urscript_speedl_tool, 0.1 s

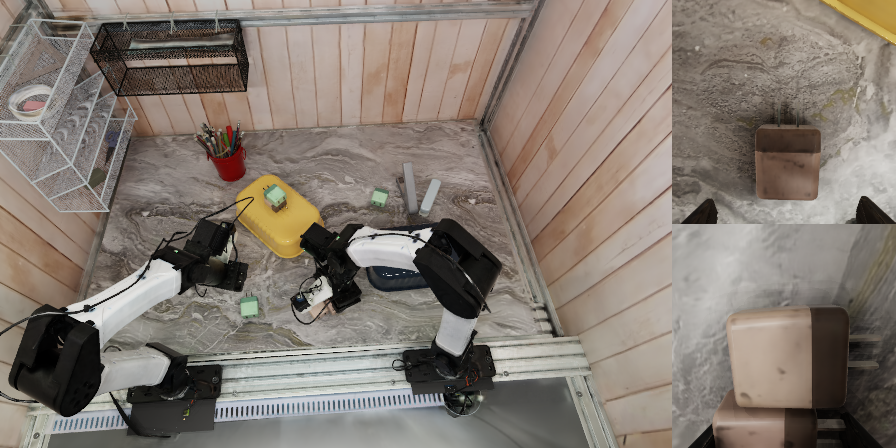R -17 928 354, -17 98 -11, -53 1 85, 62. L -273 898 408, 7 93 37, 98 1 -21, 79. Camera 948, -1 85 52, 100 1 0

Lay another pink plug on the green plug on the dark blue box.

speedl(in_tool([0.005, 0.009, -0.079, 0.00, 0.00, 0.00]), a=5) # right
rq_move(195) # right
speedl(in_tool([0.002, 0.005, 0.092, -0.03, -0.04, 0.05]), a=5) # left
rq_move(40) # left
